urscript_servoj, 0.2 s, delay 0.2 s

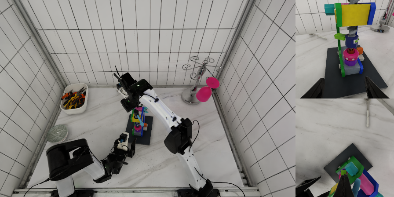R joints 40 132 143 -76 0 0, 401 39 213, 33 28 -90, 65 -76 0, 0. L joints -61 107 20 70 -43 -10, 272 41 85, 93 -29 -21, -30 -95 0, 63. Camera -126 -65 893, 65 0 -76, 0 -100 -1
servoj([0.6977, 2.2994, 2.4906, -1.3255, -0.0043, -0.0025]) # right
rq_move(255) # right
servoj([-1.0722, 1.8611, 0.3508, 1.2283, -0.7561, -0.1802]) # left
rq_move(84) # left

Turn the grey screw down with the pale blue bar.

servoj([0.5995, 2.2946, 2.4895, -1.4579, -0.0023, -0.0003]) # right
rq_move(81) # left
